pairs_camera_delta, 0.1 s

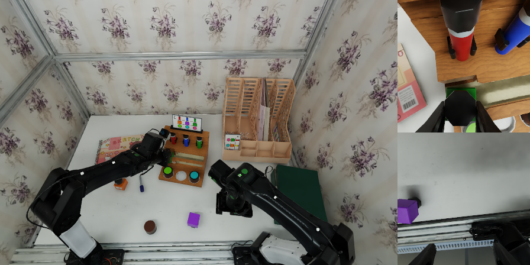R 115 279 713, 1 66 75, 99 7 -7, 65. L -148 94 918, 27 -3 96, 93 28 -25, 34. Camera 873, 0 -65 -76

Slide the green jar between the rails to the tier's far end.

R: position x=+0 y=+0 z=+0 rotation rx=-0.1 ry=+0.0 rz=+0.0 grip=+1 | L: position x=+11 y=+4 z=+2 rotation rx=-0.6 ry=-0.8 rz=-0.9 grip=-34
